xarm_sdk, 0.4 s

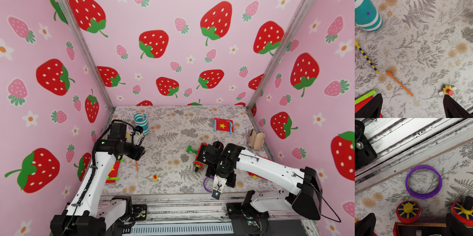R 114 -157 118, -5 -4 -100, 45 89 -6, 89. L 253 257 190, 45 -25 -86, -49 -87 0, 76. Camera -132 66 863, 67 -2 -74, -2 -100 1
right.set_servo_cartesian([113.9, -157.3, 117.7, -176.8, -1.9, 153.4])
right.set_gripper_position(786)
left.set_servo_cartesian([252.8, 256.8, 190.3, 180.0, -30.9, -29.5])
left.set_gripper_position(671)

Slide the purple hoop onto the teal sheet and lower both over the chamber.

right.set_servo_cartesian([125.7, -141.6, 82.5, -181.0, 0.3, 155.9])
right.set_gripper_position(846)
left.set_servo_cartesian([253.0, 256.8, 190.4, 180.0, -31.0, -29.5])
left.set_gripper_position(675)
